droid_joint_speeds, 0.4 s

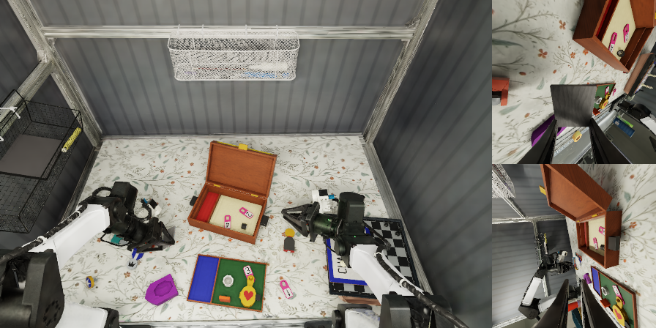R joints -3 66 26 8 -57 64, 283 -171 159, 49 82 -30, -19 -23 -95, 20. L joints -5 84 50 -53 35 -12, 231 186 87, -1 -57 -82, 10 -81 57, 45. Camera -122 -49 882, 63 -1 -77, -2 -100 0

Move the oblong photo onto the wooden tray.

[0.14, 0.11, 0.18, -0.41, 0.04, -0.84, 0.79, -0.11, 0.21, 0.20, -0.13, -0.14, 0.64, 1.00]
